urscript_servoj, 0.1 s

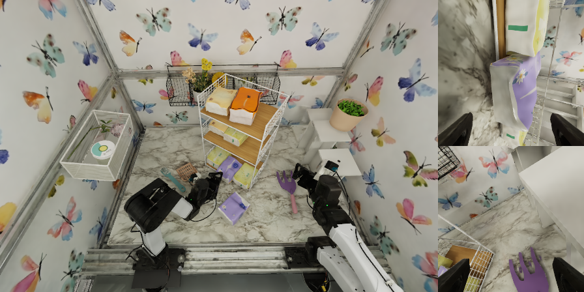R joints 3 39 22 -1 10 29, 296 -318 196, 94 -11 -32, -24 -88 -41, 89. L joints -39 102 24 54 -3 -91, 328 64 60, 76 -52 -40, 32 -23 92, 80. Camera -118 60 878, 63 0 -77, -1 -100 -1
servoj([0.0573, 0.6785, 0.3754, -0.0247, 0.1700, 0.5129]) # right
rq_move(0) # right
servoj([-0.6787, 1.7812, 0.4208, 0.9479, -0.0604, -1.5962]) # left
rq_move(27) # left

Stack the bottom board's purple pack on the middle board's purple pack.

servoj([-0.6833, 1.8551, 0.3999, 1.0652, -0.0707, -1.6083]) # left
rq_move(13) # left
